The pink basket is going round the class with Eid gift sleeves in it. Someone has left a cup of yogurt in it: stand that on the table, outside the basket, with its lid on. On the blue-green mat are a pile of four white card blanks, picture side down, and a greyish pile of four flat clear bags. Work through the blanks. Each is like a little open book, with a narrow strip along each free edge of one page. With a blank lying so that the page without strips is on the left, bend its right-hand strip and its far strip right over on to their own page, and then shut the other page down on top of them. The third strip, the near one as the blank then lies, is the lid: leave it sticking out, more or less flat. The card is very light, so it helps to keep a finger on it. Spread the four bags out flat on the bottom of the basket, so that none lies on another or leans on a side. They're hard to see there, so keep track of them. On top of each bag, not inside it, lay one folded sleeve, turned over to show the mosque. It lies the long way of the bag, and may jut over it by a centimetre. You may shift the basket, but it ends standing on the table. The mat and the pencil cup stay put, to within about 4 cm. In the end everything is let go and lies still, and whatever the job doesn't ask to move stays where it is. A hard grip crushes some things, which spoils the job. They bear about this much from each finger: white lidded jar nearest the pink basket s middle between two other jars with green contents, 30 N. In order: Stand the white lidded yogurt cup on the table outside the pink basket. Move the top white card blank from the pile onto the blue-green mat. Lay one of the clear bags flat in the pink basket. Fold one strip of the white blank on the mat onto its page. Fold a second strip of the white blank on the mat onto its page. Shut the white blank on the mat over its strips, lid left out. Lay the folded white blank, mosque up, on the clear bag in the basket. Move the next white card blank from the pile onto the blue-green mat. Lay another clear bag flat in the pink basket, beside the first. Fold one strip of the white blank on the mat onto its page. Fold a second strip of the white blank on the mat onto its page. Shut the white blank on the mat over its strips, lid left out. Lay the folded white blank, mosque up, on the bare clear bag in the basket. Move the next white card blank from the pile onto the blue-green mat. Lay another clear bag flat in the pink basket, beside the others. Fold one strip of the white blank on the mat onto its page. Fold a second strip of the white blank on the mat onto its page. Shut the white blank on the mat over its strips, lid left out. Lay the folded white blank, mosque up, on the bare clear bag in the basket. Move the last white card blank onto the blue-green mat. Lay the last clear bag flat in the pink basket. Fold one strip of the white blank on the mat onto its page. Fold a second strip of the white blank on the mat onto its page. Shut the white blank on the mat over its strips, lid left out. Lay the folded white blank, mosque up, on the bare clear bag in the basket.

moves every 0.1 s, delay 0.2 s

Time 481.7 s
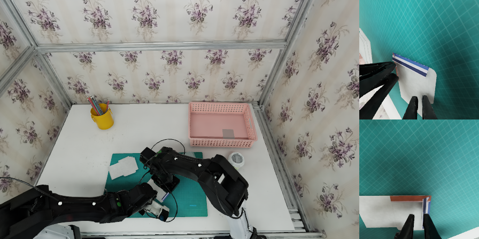C550 R483716336502600499578498438015 L471718332538576553452565442004

R503496498506499507524 L483475519503501495500
R498498501506499508513 L487482515503503496500
R496498504506500508500 L491486510502504497500
R494495506505499507500 L499490507503504497500
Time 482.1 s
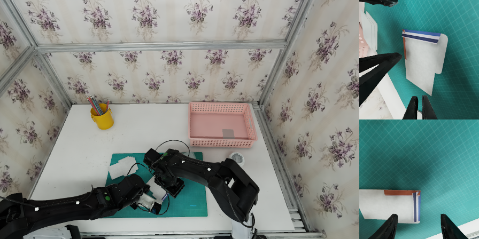C550 R487714334499600501578502438055 L463712337537575554455566439004

R492493507505499506500 L506492506504503496500
R491493507504499505500 L509494506504503495500
R492494505503499504500 L510495508504502495500
R494494504503499504500 L510494509505502494500
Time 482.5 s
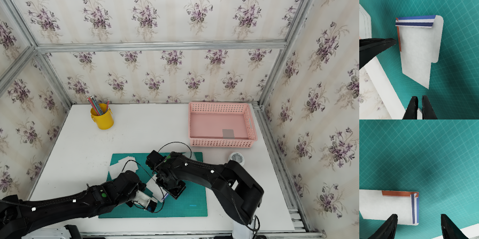C550 R487715333496600504578506438055 L460714338537577552453564439004

R494494504503499503500 L511493510505501494500
R495494504503499503500 L511491510506501494500
R496496503 L512488509506501494500
R498498502 L511485508506501494500
